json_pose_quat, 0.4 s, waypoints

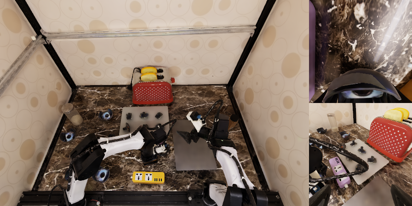R 294 -213 186, 59 74 -31, 78 -62 0, 93. L 200 -24 20, -1 1 -100, -97 -25 0, 71. Camera -110 -72 903, 61 0 -79, -4 -100 -3
{"right": {"position": [0.294, -0.213, 0.186], "rotation": [0.255, -0.731, -0.350, -0.527], "gripper": 0.093}, "left": {"position": [0.200, -0.024, 0.020], "rotation": [0.001, -0.791, 0.612, 0.005], "gripper": 0.071}}

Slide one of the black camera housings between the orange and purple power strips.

{"right": {"position": [0.294, -0.213, 0.185]}, "left": {"gripper": 0.093}}
